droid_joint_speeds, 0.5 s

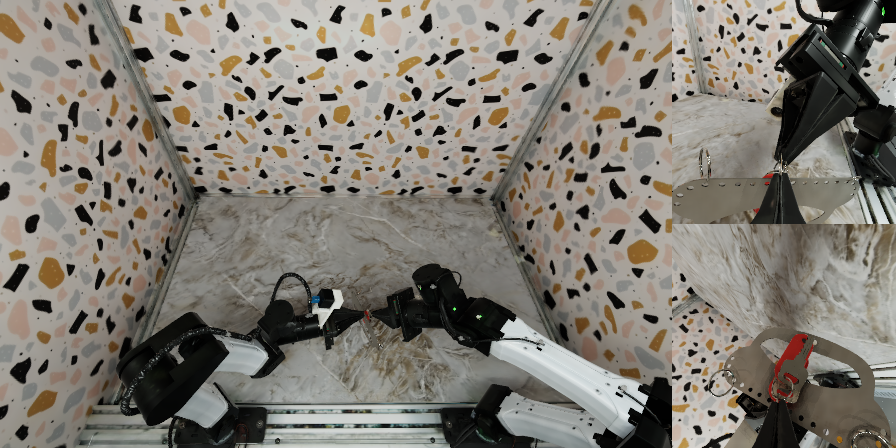R joints 43 62 46 -27 -18 114, 196 -51 179, 30 69 -66, -78 -21 -58, 2. L joints -44 86 16 72 35 -7, 192 -7 179, 20 -98 2, -97 -20 11, 2. Camera -121 57 875, 64 -1 -76, 0 -100 2

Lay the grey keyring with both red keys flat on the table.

[0.00, -0.15, -0.18, 0.18, -0.03, -0.33, 1.00, 0.03, -0.02, 0.03, -0.11, 0.14, 0.09, 1.00]
